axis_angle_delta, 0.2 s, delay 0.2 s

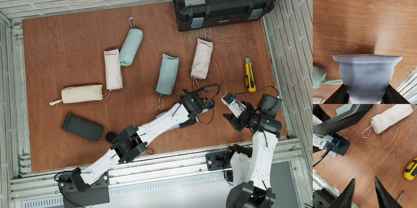R 184 -316 108, 41 32 -85, 59 -80 -1, 45. L 203 -132 45, 0 4 -100, -99 -16 0, 54. Camera 67 4 1193, 17 -3 -98, -15 -99 1

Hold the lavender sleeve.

right position: 0.0 0.0 0.0; gripper: 4.5
left position: 0.9 0.7 3.0; rotation: -0.07 -0.04 1.00 18.6; gripper: 4.4
